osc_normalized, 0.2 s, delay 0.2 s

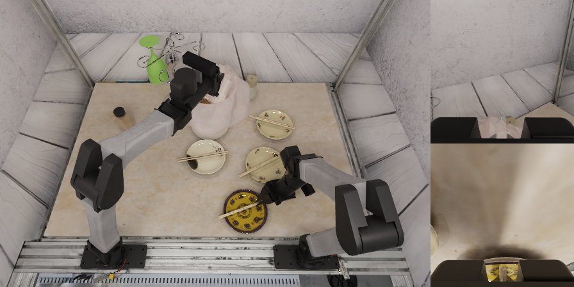R 168 -165 37, -14 39 -91, -94 -35 -1, 6. L 519 -32 284, 84 -54 -1, -54 -84 0, 12. Camera -82 -18 866, 51 0 -86, 0 -100 0

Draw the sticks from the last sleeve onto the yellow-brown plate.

[0.000, -0.001, 0.002, 0.000, 0.000, 0.000, 0.92, 0.000, 0.000, 0.000, 0.000, 0.000, 0.000, 0.34]
